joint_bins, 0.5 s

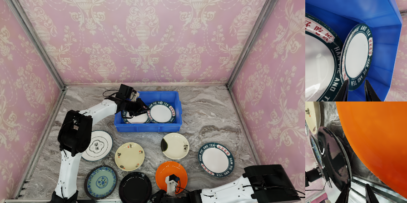R joints 95 65 10 7 20 111, 35 -49 21, 28 65 -70, -28 -65 -71, 26. L joints -24 130 99 -20 33 -46, 475 -12 82, 26 -71 -65, 6 -66 75, 27. Camera -118 -49 887, 63 0 -78, 0 -100 -1

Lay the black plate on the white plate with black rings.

117 157 136 148 120 118 74 140 109 153 47 134 170 74
